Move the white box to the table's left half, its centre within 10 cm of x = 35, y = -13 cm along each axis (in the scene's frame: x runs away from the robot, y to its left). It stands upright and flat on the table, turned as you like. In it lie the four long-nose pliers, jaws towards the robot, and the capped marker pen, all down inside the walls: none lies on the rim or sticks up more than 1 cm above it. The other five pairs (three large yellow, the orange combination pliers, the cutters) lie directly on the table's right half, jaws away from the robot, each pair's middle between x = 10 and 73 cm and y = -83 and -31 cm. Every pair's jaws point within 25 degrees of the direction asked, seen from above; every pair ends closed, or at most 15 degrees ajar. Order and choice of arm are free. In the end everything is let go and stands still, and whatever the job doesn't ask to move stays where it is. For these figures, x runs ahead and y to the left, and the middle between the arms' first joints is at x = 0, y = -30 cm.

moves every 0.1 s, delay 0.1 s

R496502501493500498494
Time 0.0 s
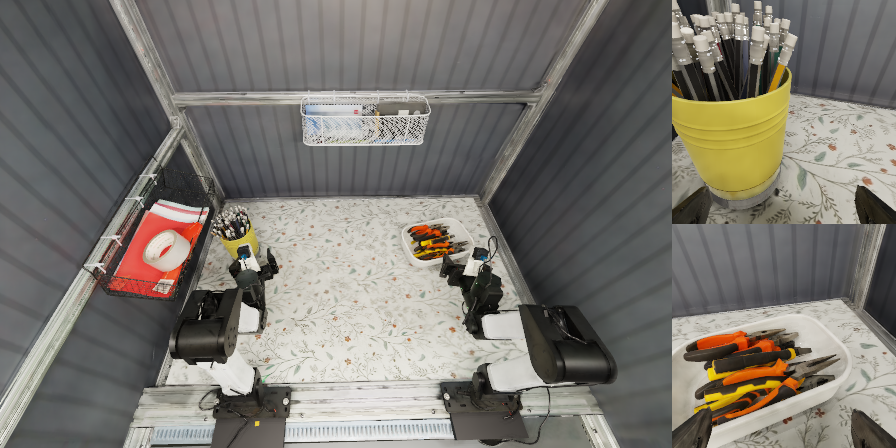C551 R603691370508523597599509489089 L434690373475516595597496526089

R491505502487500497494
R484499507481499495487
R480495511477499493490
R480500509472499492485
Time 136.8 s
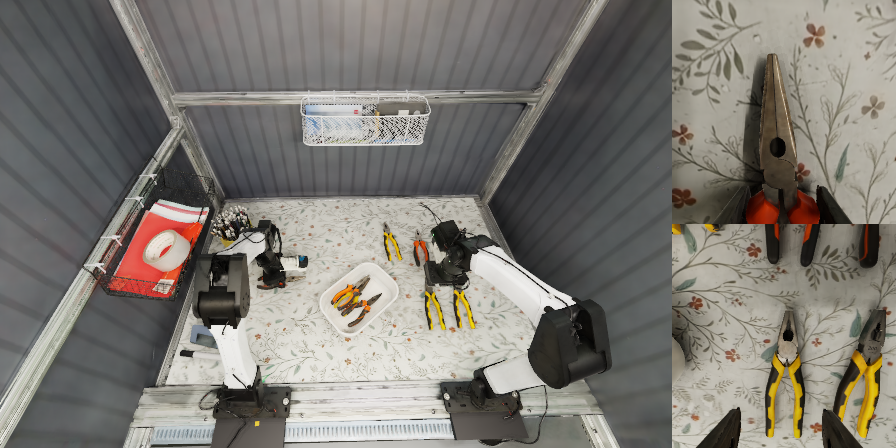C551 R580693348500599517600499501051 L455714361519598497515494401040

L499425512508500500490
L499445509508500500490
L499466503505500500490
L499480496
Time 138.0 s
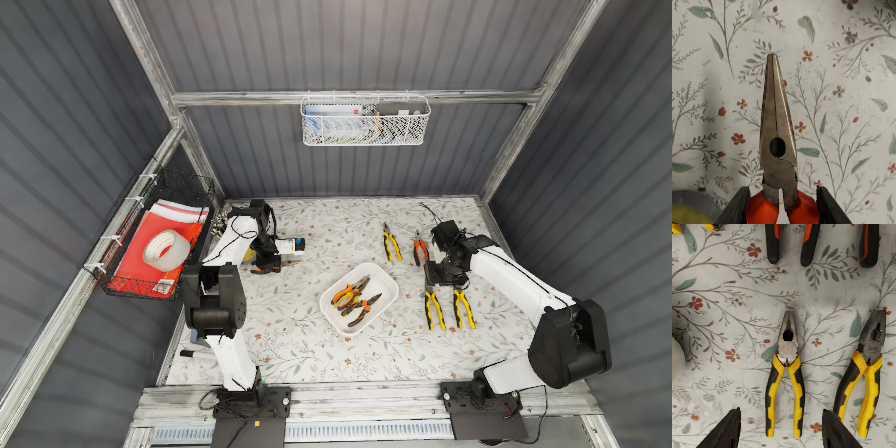C551 R580693348500599517600499501051 L455693364518598503515501401040

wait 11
L512501499500495501490
L524500496501489501490
L536500490501486502490
L539500484501485502490
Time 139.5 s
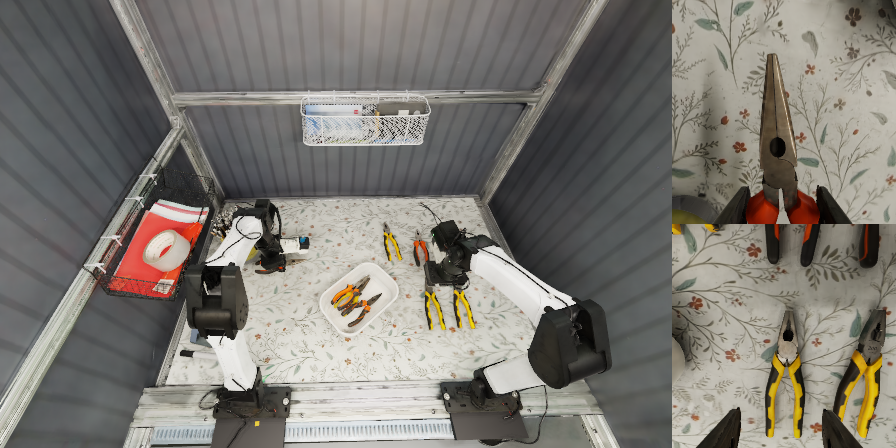C551 R580693348500599517600499501051 L462693363518598505520501402040

L537498484502484502490
L535499486502484503490
L534500486502484503490
L534501486502484503490
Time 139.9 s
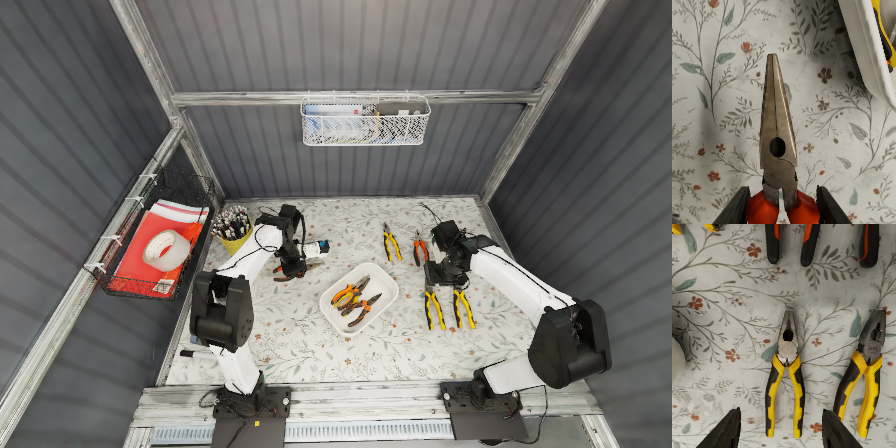C551 R580693348500599517600499501051 L477692357517598507530502405040

L520501490502487503490
L520500491502487502490
L523500490502487503490
L530501487502487503490
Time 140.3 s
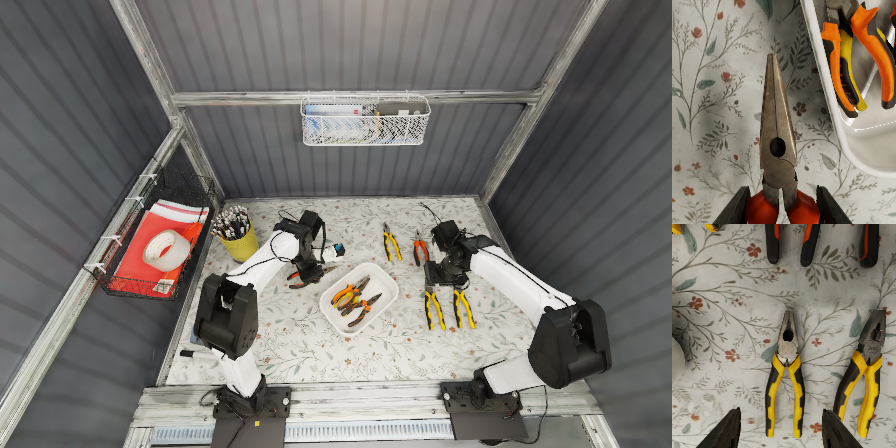C551 R580693348500599517600499501051 L486693354515598509538502408040

L536500484503487503490
L535500485503486502490
L533500488504485502490
L533500490504485503490
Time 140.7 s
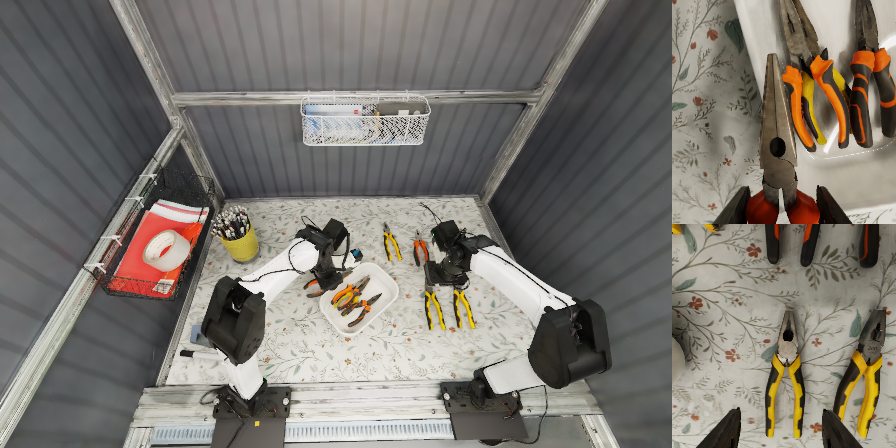C551 R580693348500599517600499501051 L501692346513599510546503411040

L535500492504485503490
L536501493504485503490
L535505493503485503490
L534508493503486503490
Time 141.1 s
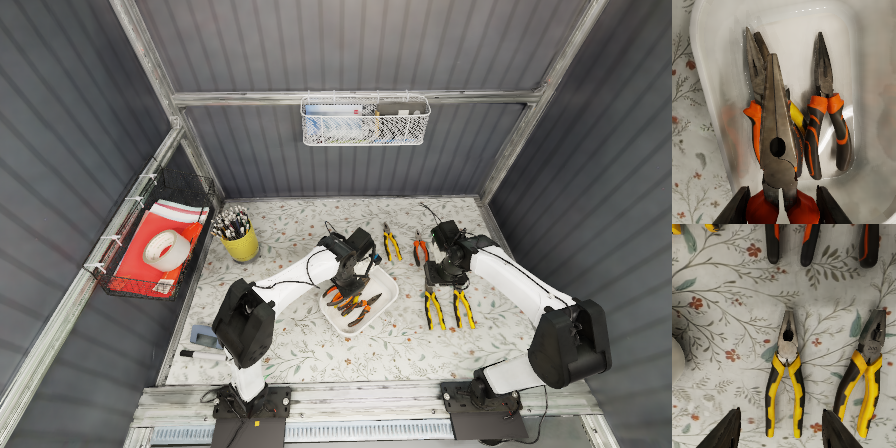C551 R580693348500599517600499501051 L513691342512598514553505416040

L535507494503486503490
L523506498503489503490
L518517502504492502490
L516529504505495501490
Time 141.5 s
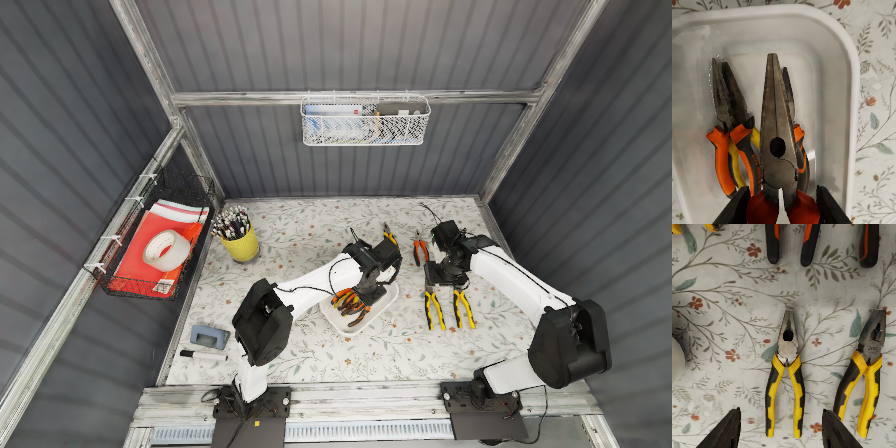C551 R580693348500599517600499501051 L526691337512598516560506420040

L515534508505497501490
L509544506504499502490
L503547504503500503490
L496543504502500504490
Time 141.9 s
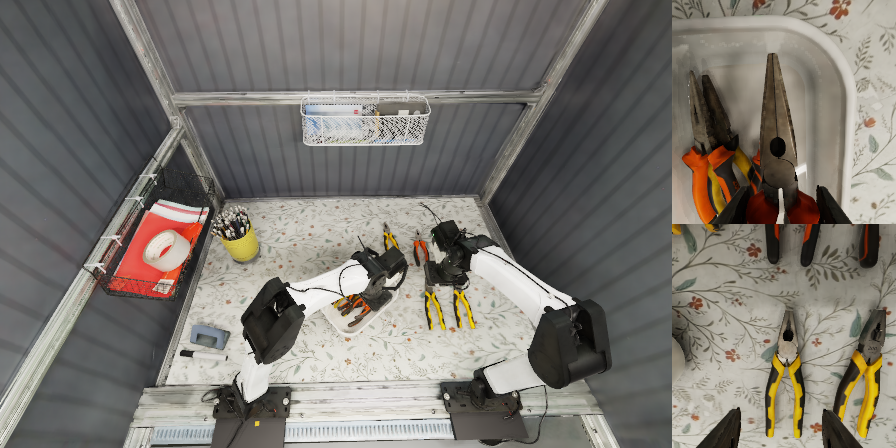C551 R580693348500599517600499501051 L530699337512598517561506421040

L495537504502500504490
L495525505503500504490
L494517504502500504490
L494512504502500504514
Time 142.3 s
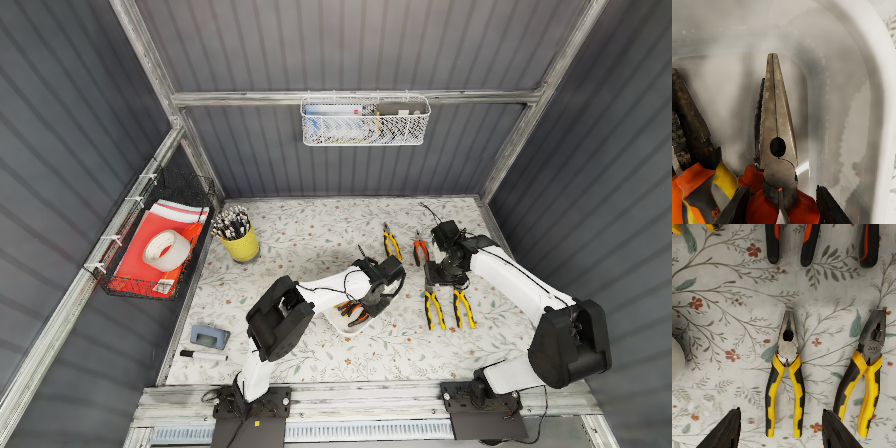C551 R580693348500599517600499501051 L529707336511598516561506421040

L493512504502500504509
L494512503502500504508
L493512503502500504500
L493512502502500504500
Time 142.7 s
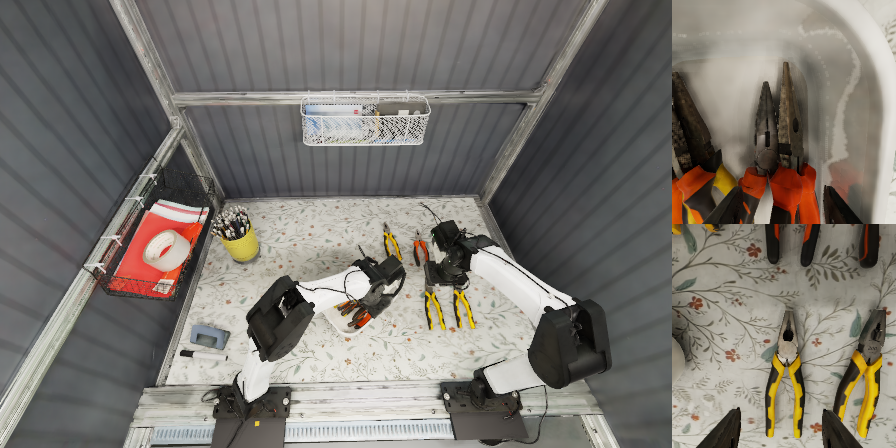C551 R580693348500599517600499501051 L530707337512598517561506421049

L492512502502500505500
L493512501501500504500
L490497498499500505500
L487482494497500507500
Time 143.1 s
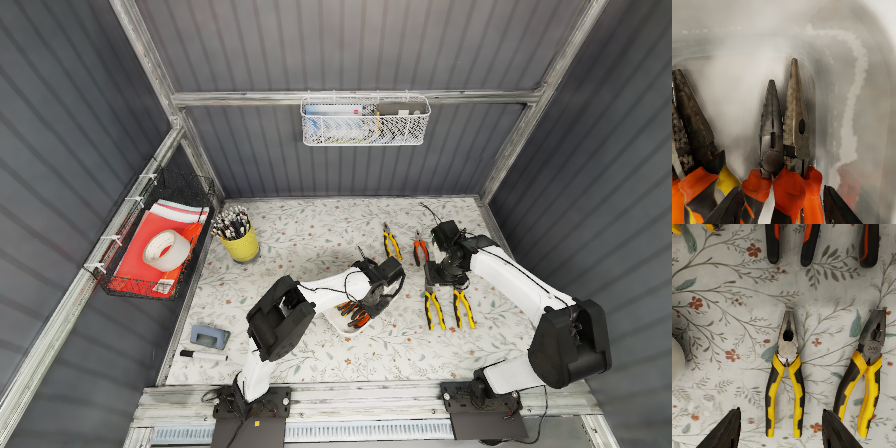C551 R580693348500599517600499501051 L528709337509598518561509421049

L490461494497497504500
L496443498499493499500
L495449498500486495500
L491459494499480493500
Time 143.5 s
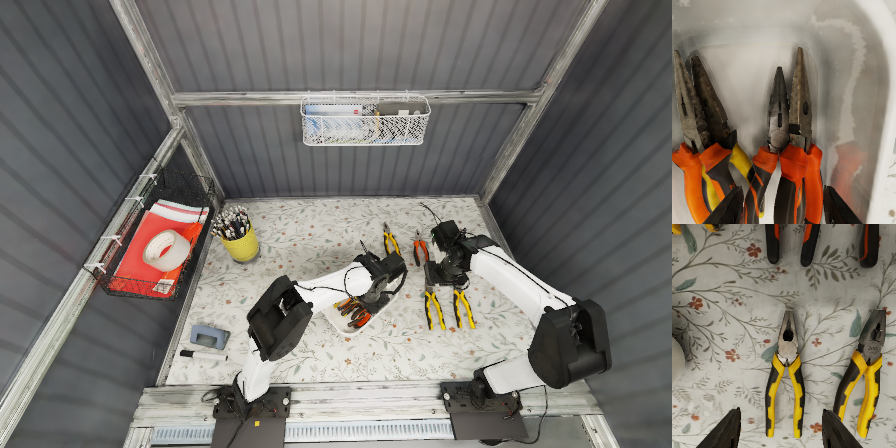C551 R580693348500599517600499501051 L528700337506598517564509424049

L485473490497475494500
L483483489496472494500
L481489488495471495495
L481490488495469494495
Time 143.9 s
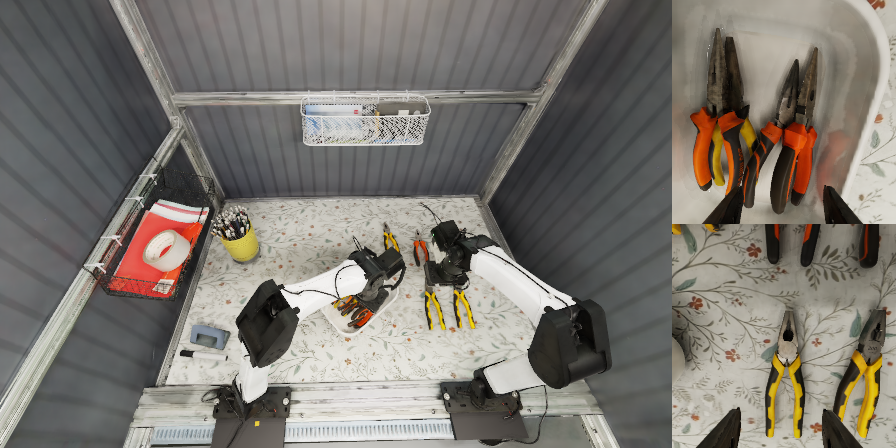C551 R580693348500599517600499501051 L524696335506598517578506438048

L483487490495469493500
L483487490495469492500
L484487490495470492500
L484488489495470493500
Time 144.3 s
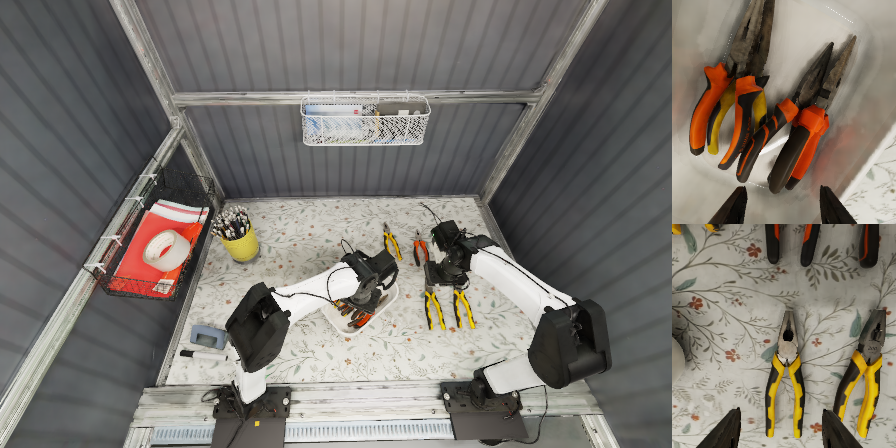C551 R580693348500599517600499501051 L519696332505599514592501462044

L485488489496471493495
L485489489496471494495
L484489489496472494500
L484489490496472494500
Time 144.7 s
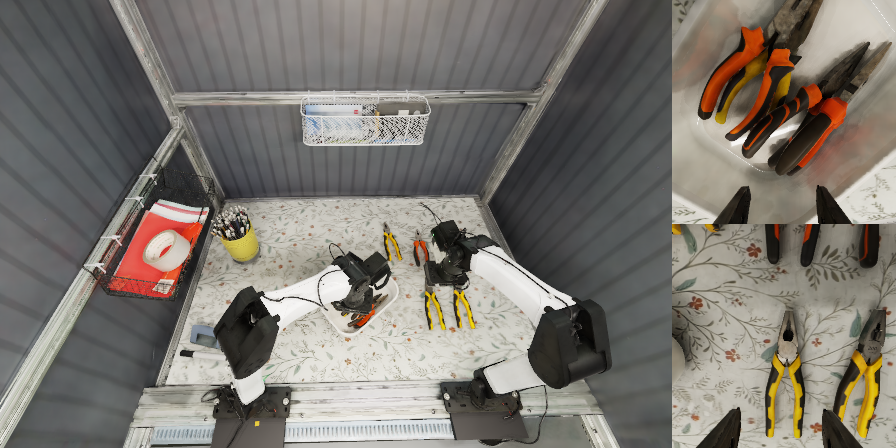C551 R580693348500599517600499501051 L514695328505599512599496490040

L483490489495472494500
L483490489495472494500
L483490488495472495500
L483490488495471495500
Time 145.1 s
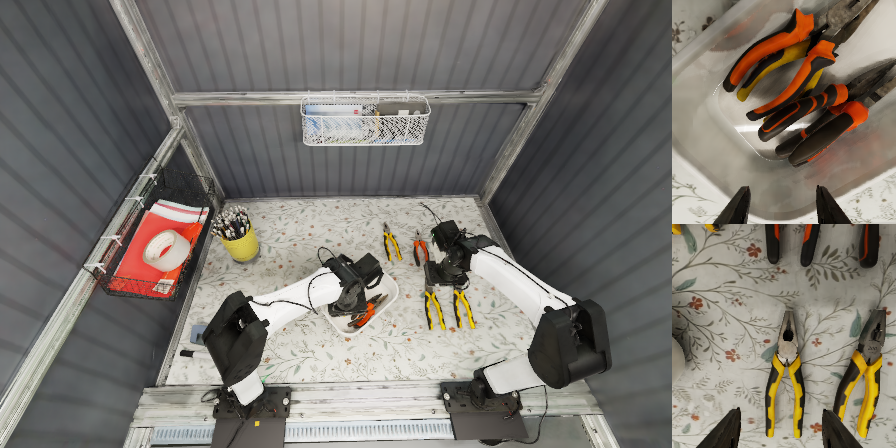C551 R580693348500599517600499501051 L510694326506599510598493516040

L482491487495472496494
L482491487495473496494
L486492490496479497500
L487492490496481497500
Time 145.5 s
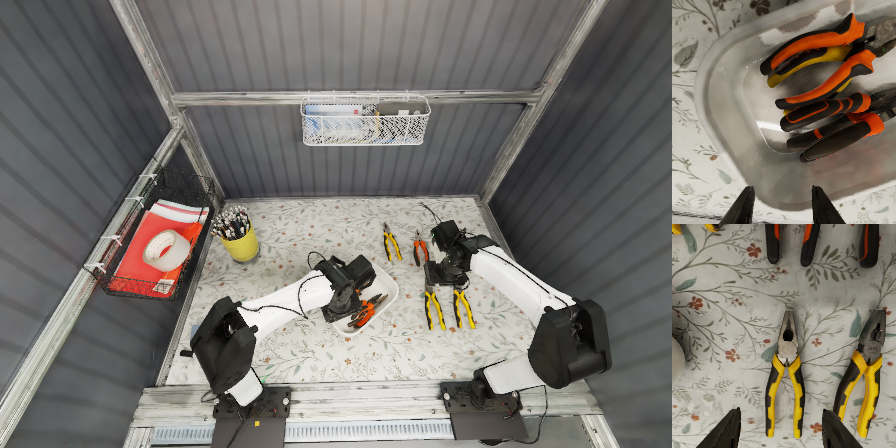C551 R580693348500599517600499501051 L506694324506599509592491539035

L488493491496483497500
L487493490496483498500
L489493491496486498500
L489493490496486498500
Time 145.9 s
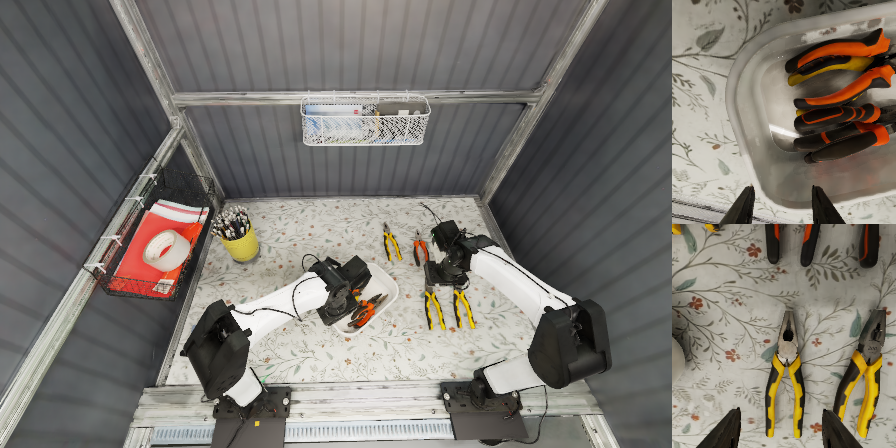C551 R580693348500599517600499501051 L504693323506599508585491552035

L488494490496485498500
L487493490496486498500
L490493491497490498500
L493493493498493499500
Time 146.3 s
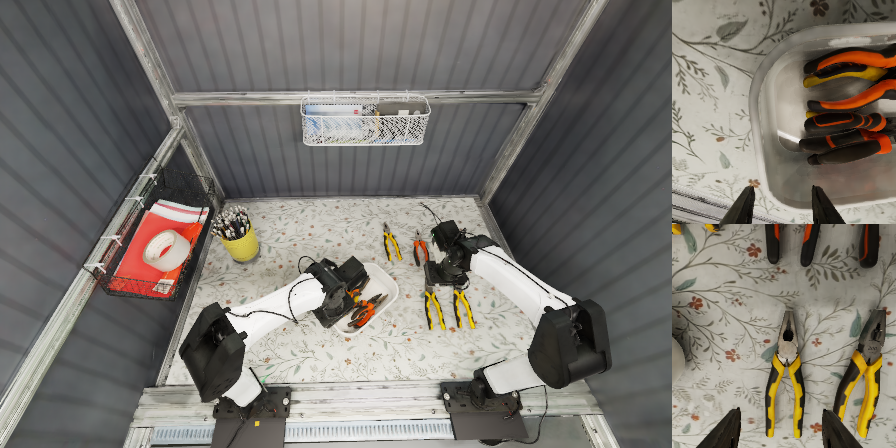C551 R580693348500599517600499501051 L502693322506600507579491561035

L494494493498496499500
L495494494498497499500
L495494494498498499500
L495494494498498499500
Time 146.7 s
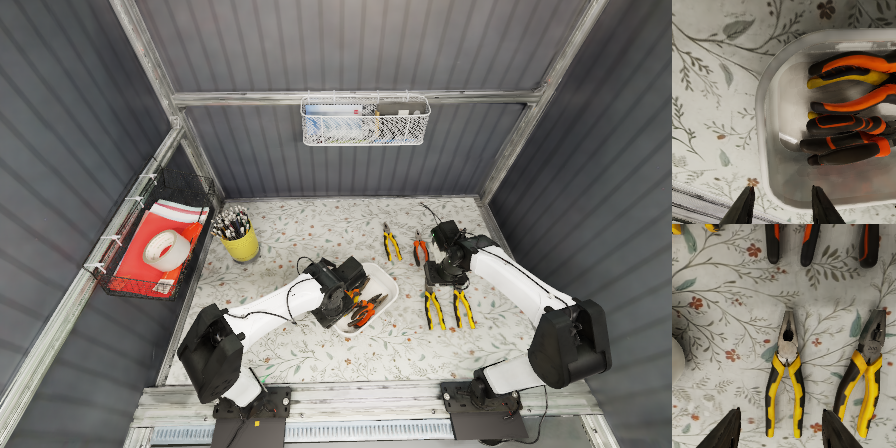C551 R580693348500599517600499501051 L502693321506600507577491563035

L495495495
L496497496
L498499497
hold
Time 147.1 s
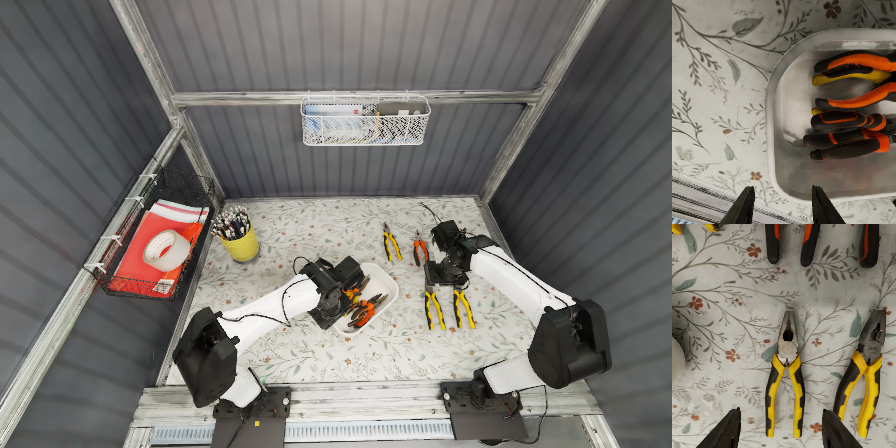C551 R580693348500599517600499501051 L500692320507600506576491564035

hold
hold
hold
L503509503502501499495
L506519505503501497495
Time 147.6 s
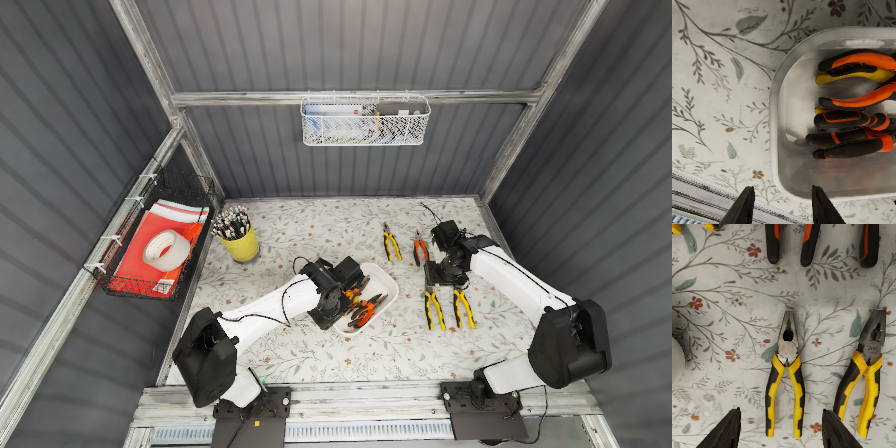C551 R580693348500599517600499501051 L500692320507600505576491564032

L507529505503501497500
L509532507503501497500
L510531508503501497500
L509531508502501498500
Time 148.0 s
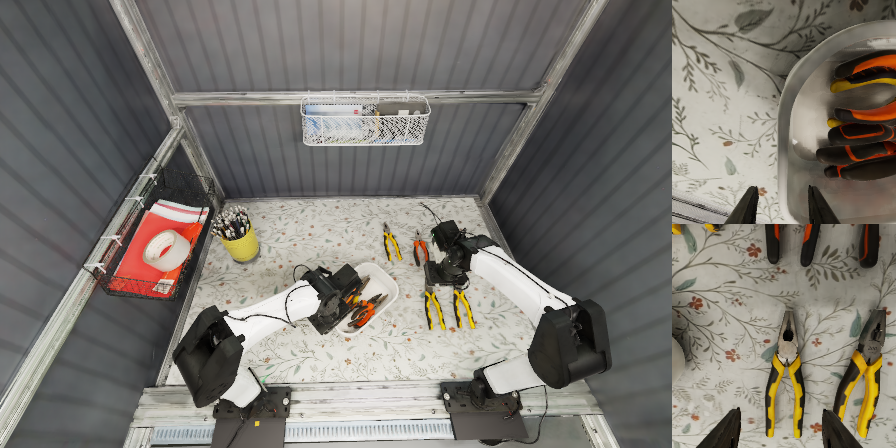C551 R580693348500599517600499501051 L500701319508600506576490564030

L505522505501501500500
L503512502500501501500
L503504503
L503502503
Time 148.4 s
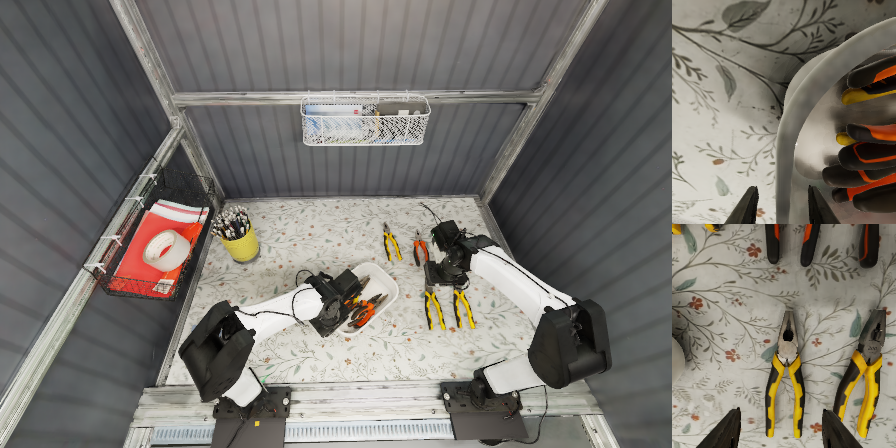C551 R580693348500599517600499501051 L500706319507600506576491564030

L503502503500501500470
L503502503500501500470
L503502503500501500489
L503502503500501500493
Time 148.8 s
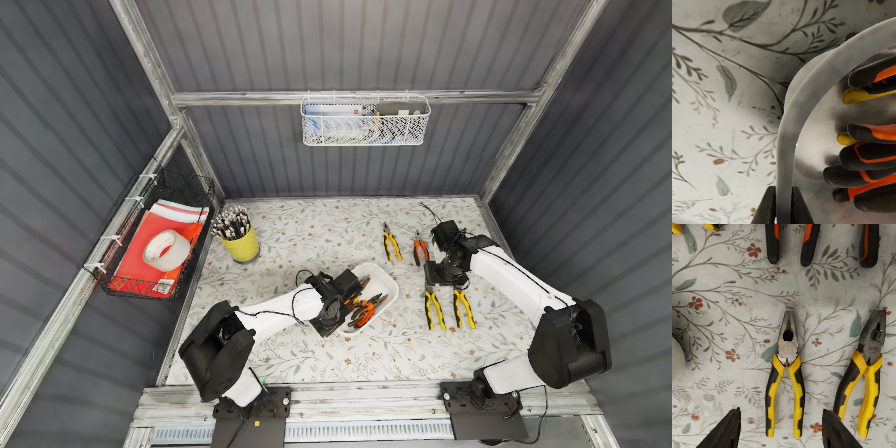C551 R580693348500599517600499501051 L500706319507600506576491564007

L503502503500501500493
L503502503500501500493
L501494502500502501493
L499487501499503501493
L490488509500511500493
L482489516501518499493
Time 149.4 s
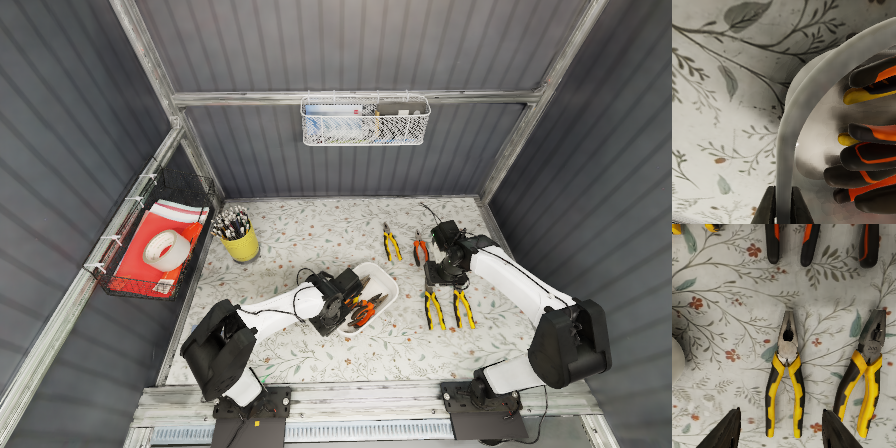C551 R580693348500599517600499501051 L499705320506600504577493563007

L472491522502525498493
L468491523502528498493
L468491524503529498493
L469492524503530498493
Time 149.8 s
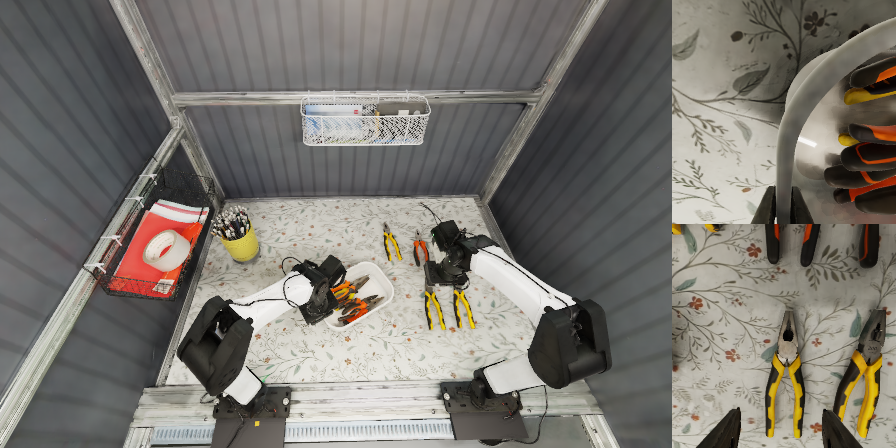C551 R580693348500599517600499501051 L489705328507600502589493545007

L472492525502531498493
L475492526502533498493
L480491527502534498493
L482491526502534498493
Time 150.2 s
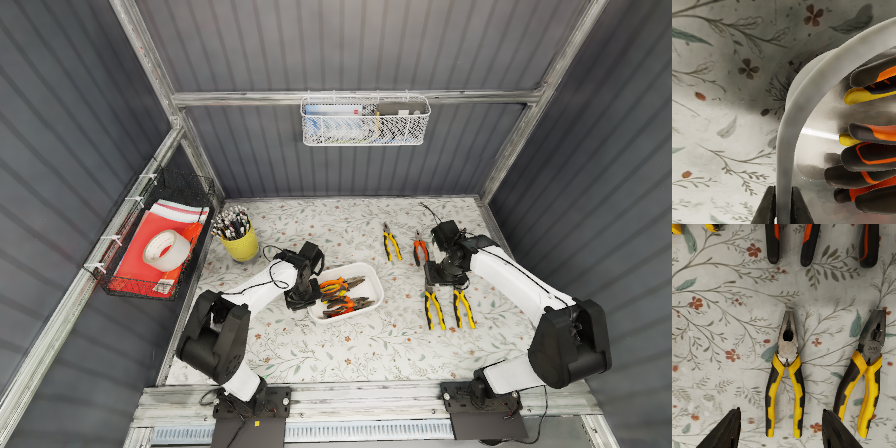C551 R580693348500599517600499501051 L478705337507600500597493522007

L485491525501535498493
L487491524501535497493
L490491524501535497493
L491491522500535497493
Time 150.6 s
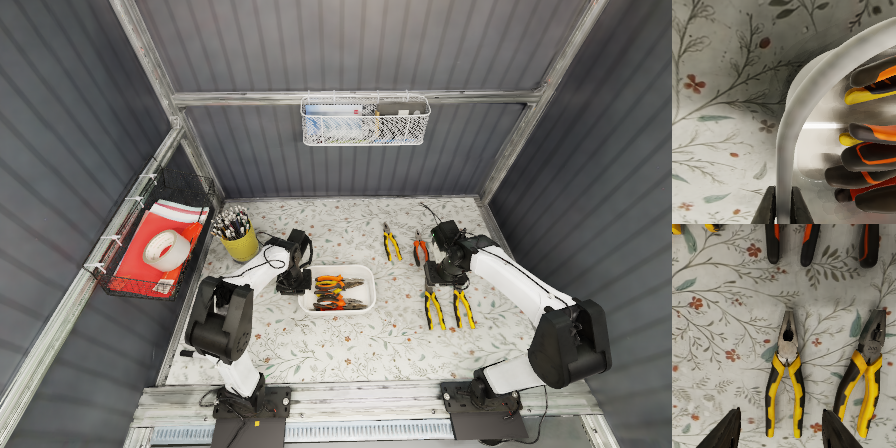C551 R580693348500599517600499501051 L472706345507600499600493499007

L494491521500535498493
L496491520500535498493
L498492519499535498493
L499492518499535498493
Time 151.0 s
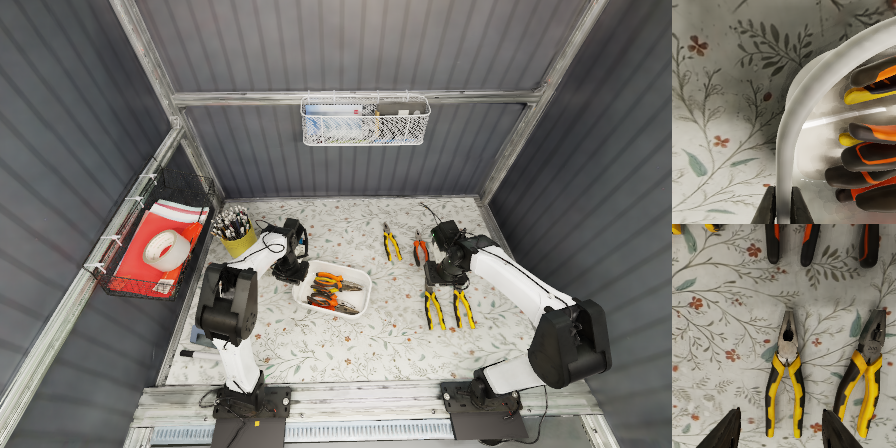C551 R580693348500599517600499501051 L469706356506600497594493467007

L501492517499534498493
L502492515498534498493
L504493514498534498493
L506493513498533499493
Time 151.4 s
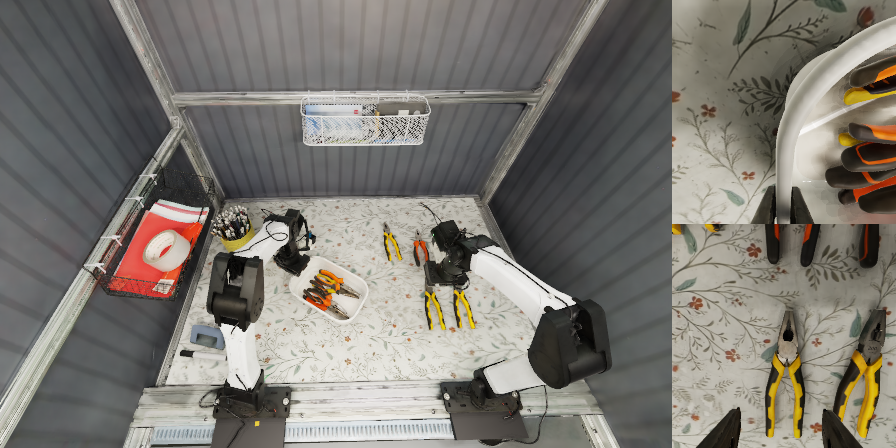C551 R580693348500599517600499501051 L469706363506600496583493444007

L508493510498533499493
L510494509498533499493
L513494507497533499493
L515494506497533500493
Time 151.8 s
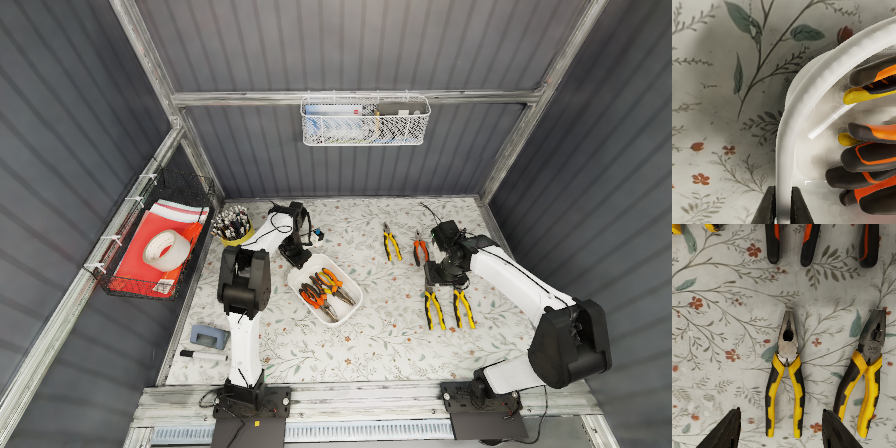C551 R580693348500599517600499501051 L471706371505600494562492422007

L517494504497533500493
L518495501497534500493
L519496499497534500493
L520497498497533501493
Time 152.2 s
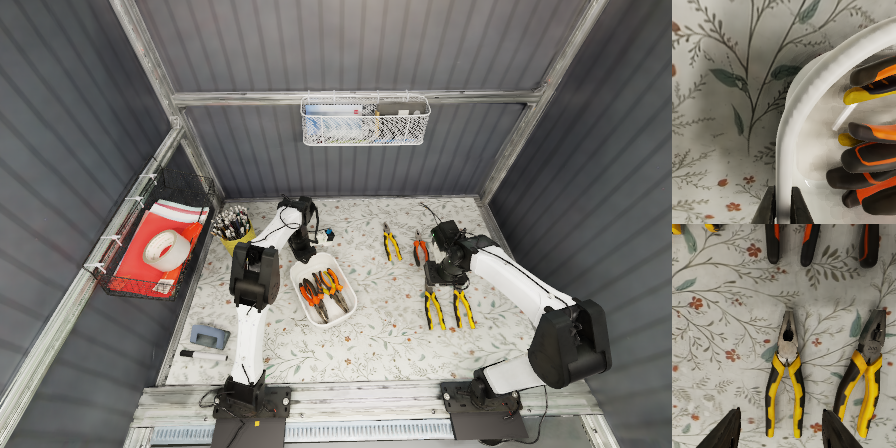C551 R580693348500599517600499501051 L476706376503600493537493408007

L522498496496533501493
L523500495496534501493
L521502493496532501493
L519503491496529501493
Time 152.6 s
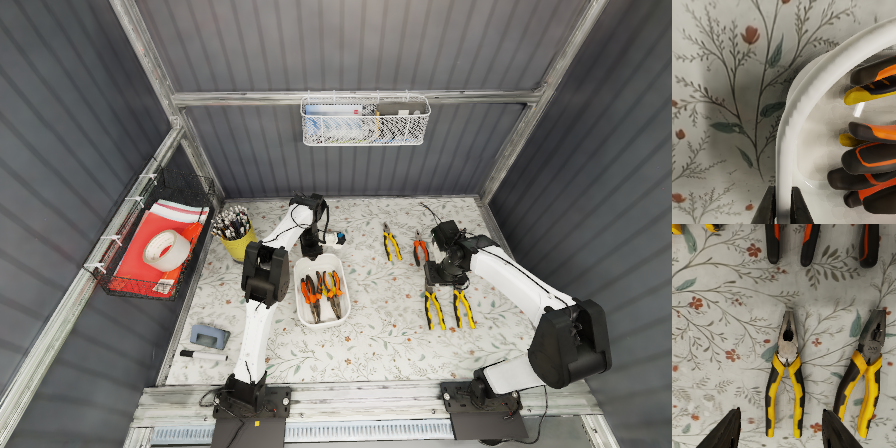C551 R580693348500599517600499501051 L483706379501600494510494401007

L513503490496520501493
L508503491496512501493
L504503490495507501526
L503503490495506501526
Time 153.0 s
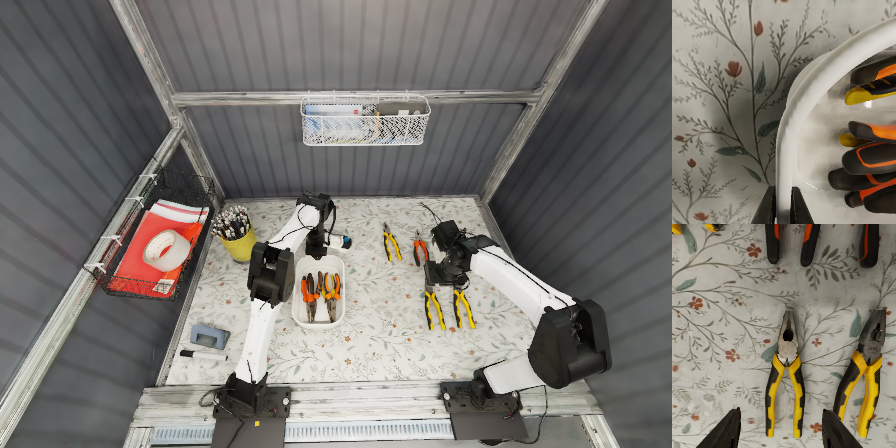C551 R580693348500599517600499501051 L486706379500600494498494400013

L503503491496505501519
L504501493497504500500
L503499495
L502499497
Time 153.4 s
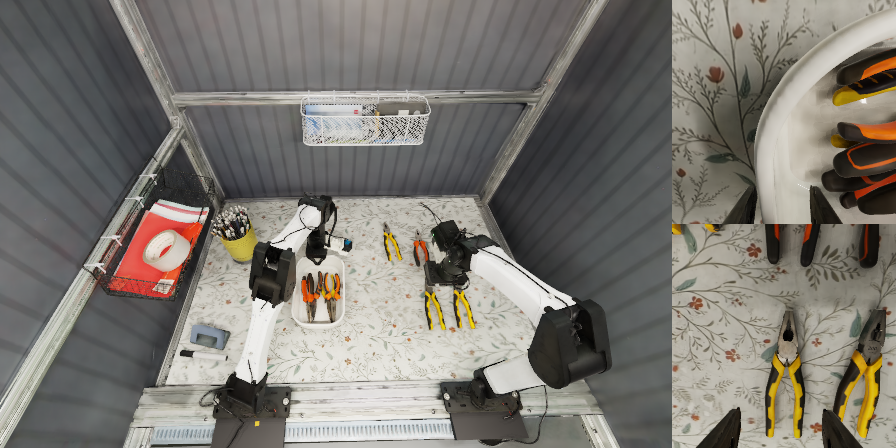C551 R580693348500599517600499501051 L486707377498600490494490401032

L501489499
L501479500
L501467504505499499500
L500460505510499500500
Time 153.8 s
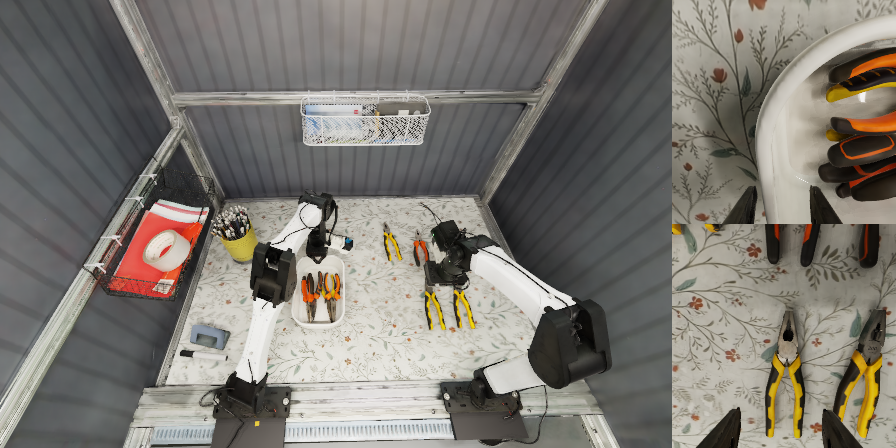C551 R580693348500599517600499501051 L487702378499600492493492401032

L499465499511499500500
L499462496513499499500
L499466497512498499500
L499475503510498499500
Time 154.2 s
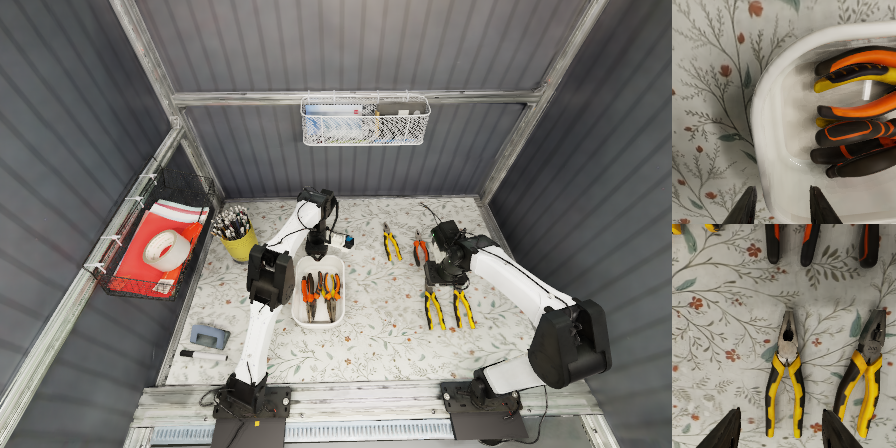C551 R580693348500599517600499501051 L487695375499600497491497400032

L499485507508497499500
L498492505505497500500
L498492504505497500500
L498492503504497500500
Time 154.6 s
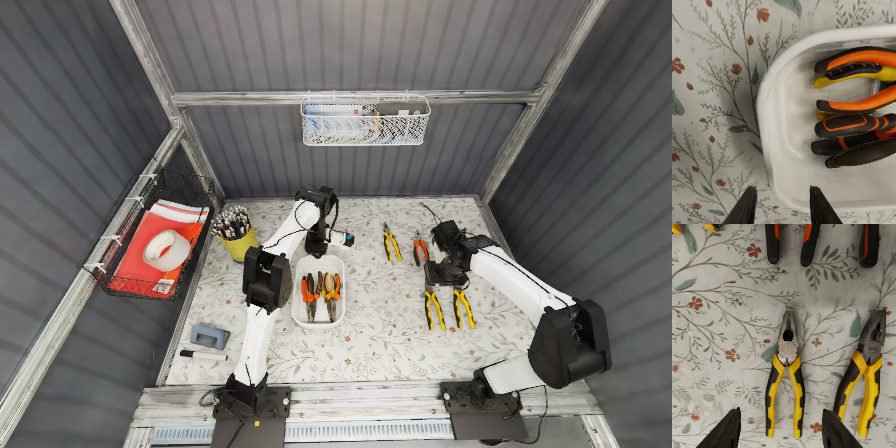C551 R580693348500599517600499501051 L487693376499600500491500400032

L498491503504497499500
L499490503504498499500
L500492502503499499500
L500496501
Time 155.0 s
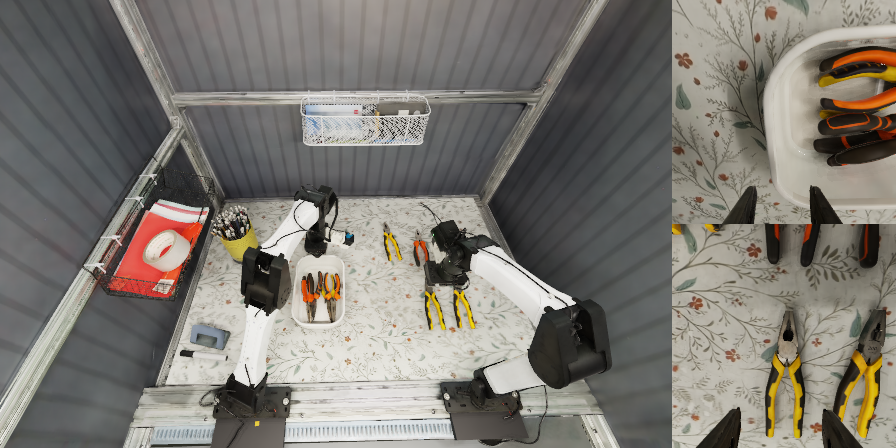C551 R580693348500599517600499501051 L487692377499600503493503400032

hold
L500503499
L500503499
L500503499
L500502500
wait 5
L497501497500493500500
L494500495501487500500
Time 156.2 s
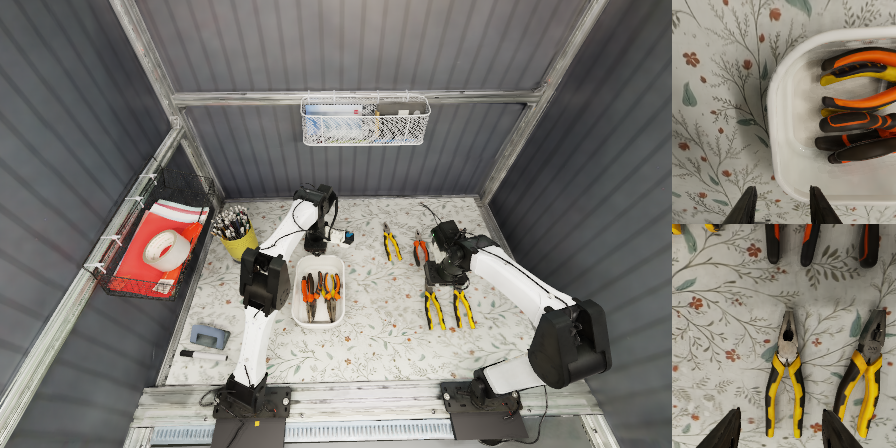C551 R580693348500599517600499501051 L487691377499600504494504400032

L488499488501479500500
L484492485503475500500
L481486484505472499500
L480485486505470499500
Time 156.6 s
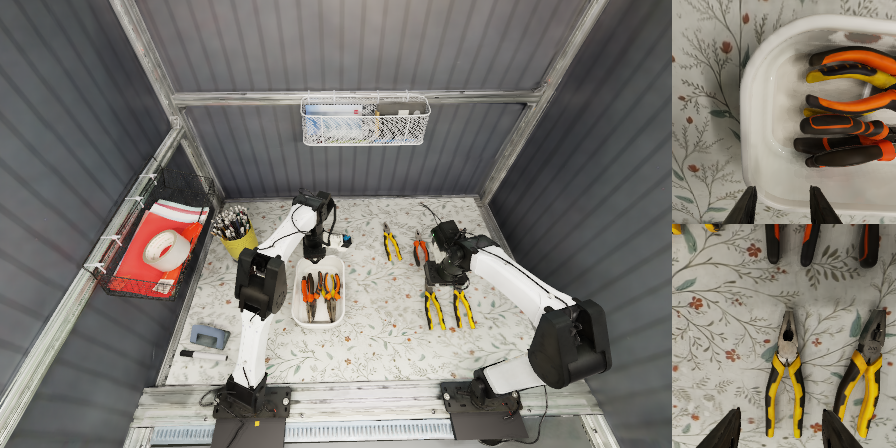C551 R580693348500599517600499501051 L484693371497600500511501401032

L479488486505470500500
L479491486504470500500
L479493484503470501500
L479492484504470500500
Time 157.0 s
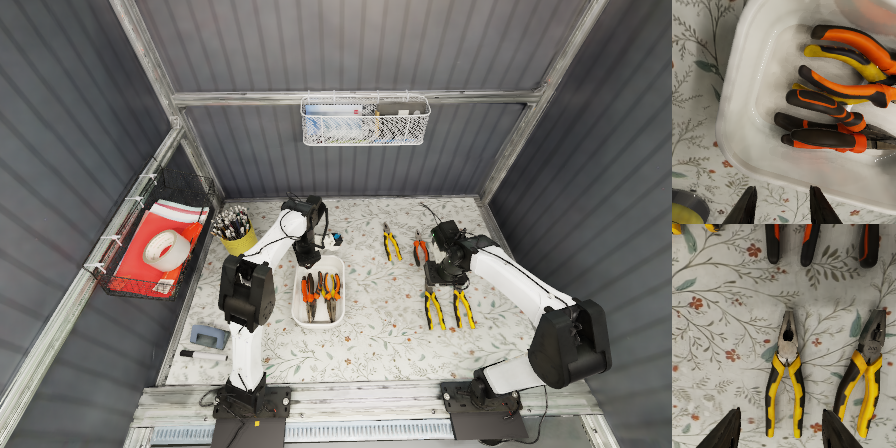C551 R580693348500599517600499501051 L478691364496600501537503407032

L479492484504470500500
L479492483504470501500
L479492484504470501500
L479493483504470501500
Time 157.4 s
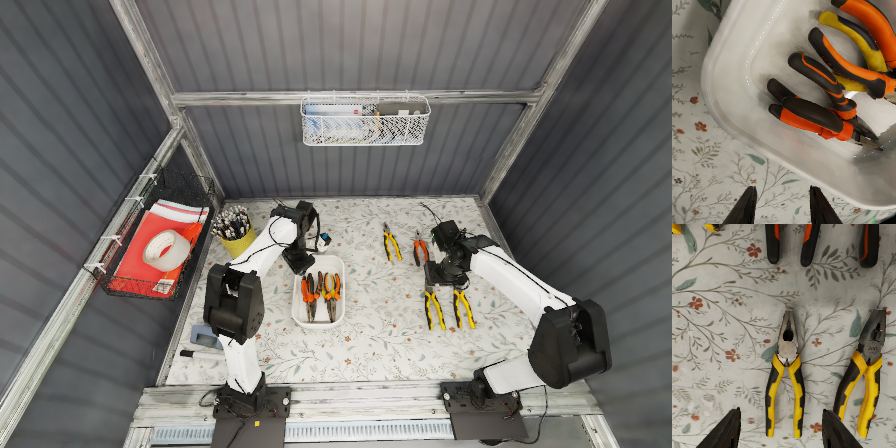C551 R580693348500599517600499501051 L471689356495600501564504423032

L478494483504470501500
L478494483504471501500
L478495483504471501500
L478496483504471502500
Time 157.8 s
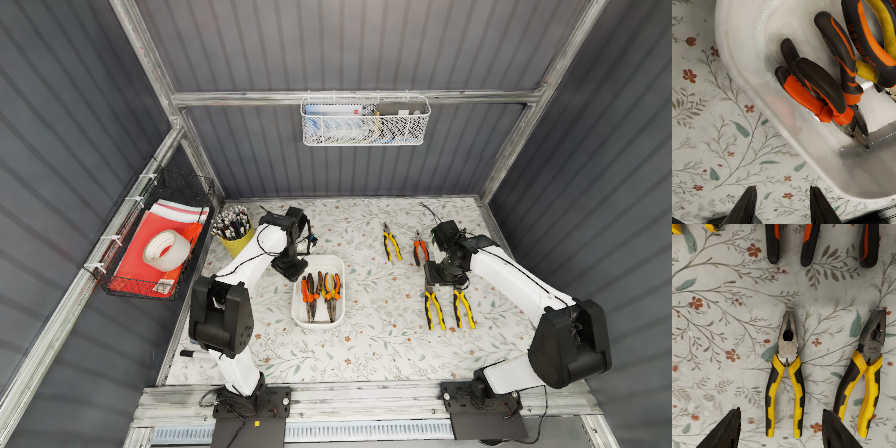C551 R580693348500599517600499501051 L465688349494600500583505444032

L478496482504471502500
L478496482504471502500
L478496482504470502500
L478497482504470502500
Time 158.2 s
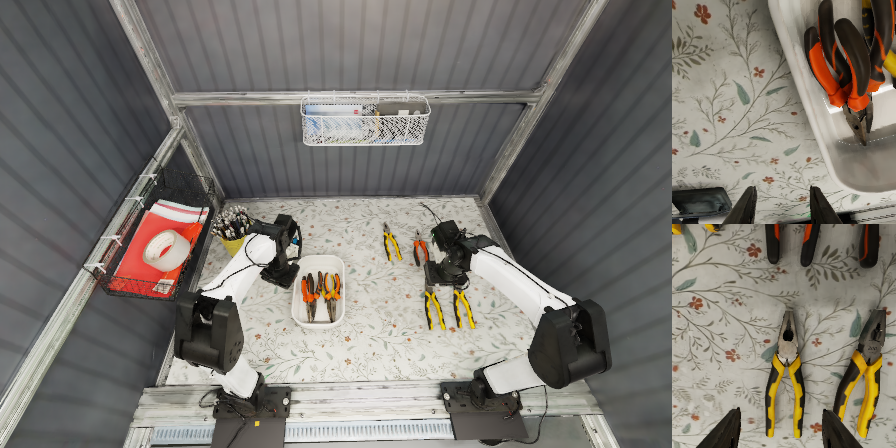C551 R580693348500599517600499501051 L459688342493600500595507469032

L478498482504471502500
L477498481504471503500
L477498481504471503500
L477499481504471503500
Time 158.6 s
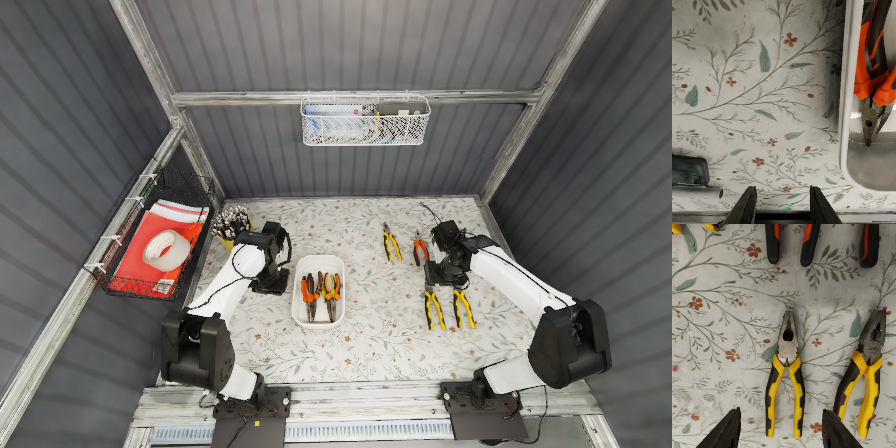C551 R580693348500599517600499501051 L454687336492600500599508492032

L477500481504471503500
L477500480504471503500
L477500480504472503500
L477500480504472503500
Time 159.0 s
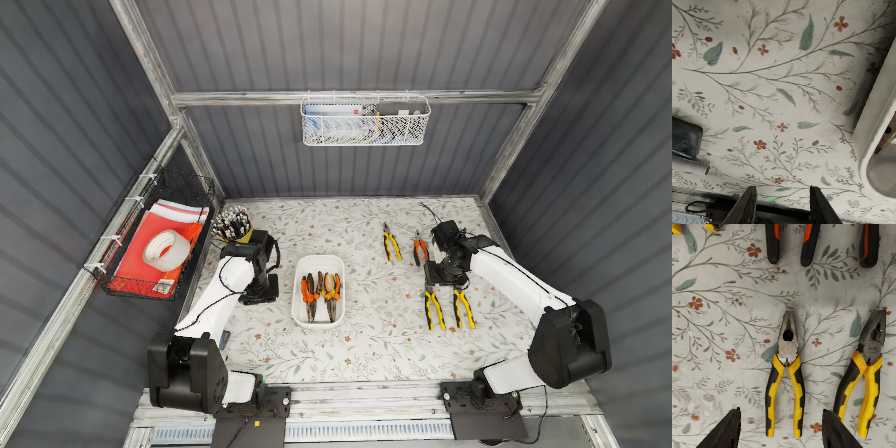C551 R580693348500599517600499501051 L449687329491600501598509520032

L477501480503472503500
L477502479503472503500
L477502478503472504500
L477502477502472504500
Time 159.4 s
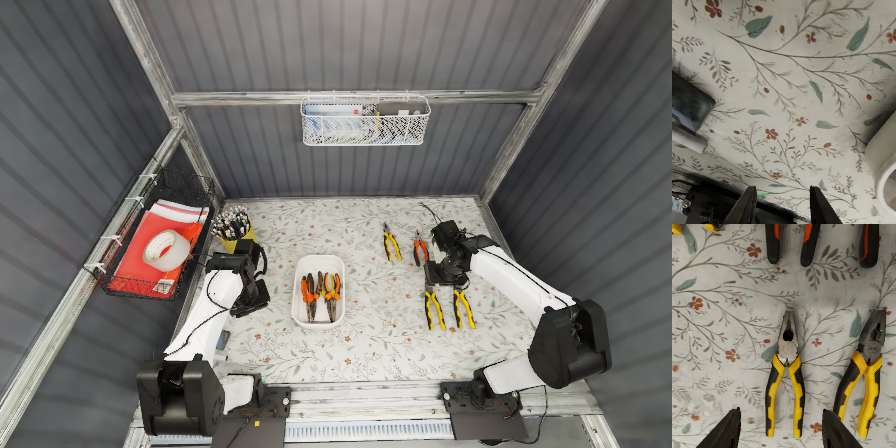C551 R580693348500599517600499501051 L443688323490599502588508546032

L477502477502473504500
L477503477502473503500
L477504475502473503500
L478503476502474503500
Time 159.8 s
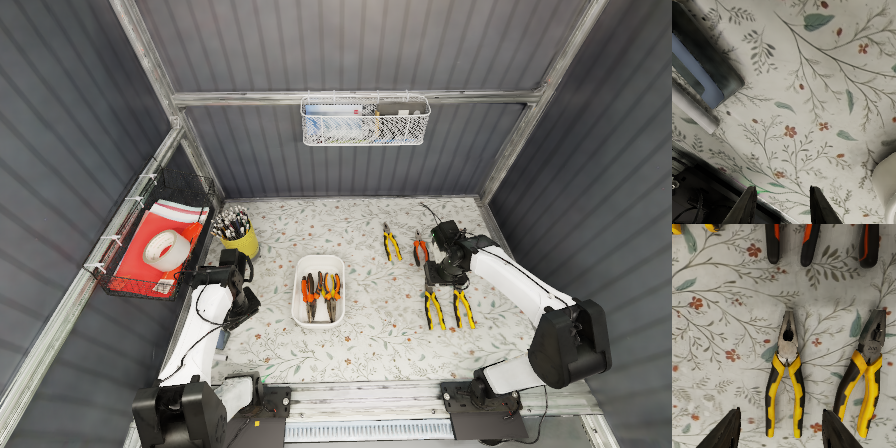C551 R580693348500599517600499501051 L436688316488599502570507571032

L478503476502474503495
L479503476501474503495
L479504475501474503500
L480504475501476503500
